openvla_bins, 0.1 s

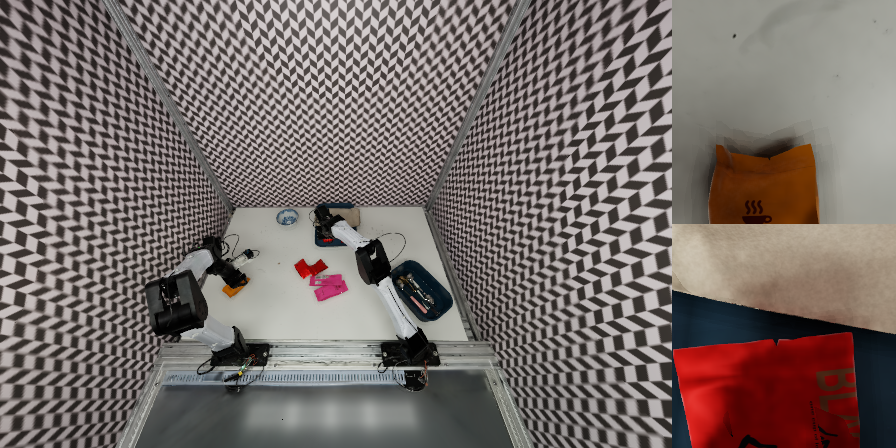R -46 53 1075, -12 20 97, 99 -8 14, 54. L -417 231 906, 16 51 85, 73 51 -45, 78. Camera 899, -1 -63 -78

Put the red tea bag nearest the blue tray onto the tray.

128 128 128 128 128 128 38 128 128 128 128 128 128 217
